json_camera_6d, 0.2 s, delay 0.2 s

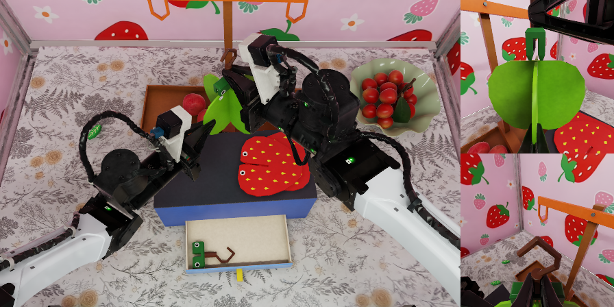R 3 -126 621, -71 -58 41, 70 -65 29, 10. L -40 -51 703, 70 -66 28, 72 63 -31, 3. Camera 867, -1 -43 -90
{"right": {"position": [0.003, -0.126, 0.621], "rotation": [-0.101, -0.494, -0.864, 0.701, -0.651, 0.290], "gripper": 0.010}, "left": {"position": [-0.040, -0.051, 0.703], "rotation": [-0.024, -0.418, -0.908, 0.716, 0.627, -0.307], "gripper": 0.003}}

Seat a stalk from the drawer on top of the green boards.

{"right": {"position": [0.005, -0.121, 0.632], "rotation": [-0.102, -0.494, -0.863, 0.703, -0.650, 0.289], "gripper": 0.000}, "left": {"position": [-0.040, -0.051, 0.703], "rotation": [-0.024, -0.417, -0.909, 0.716, 0.628, -0.306], "gripper": 0.000}}
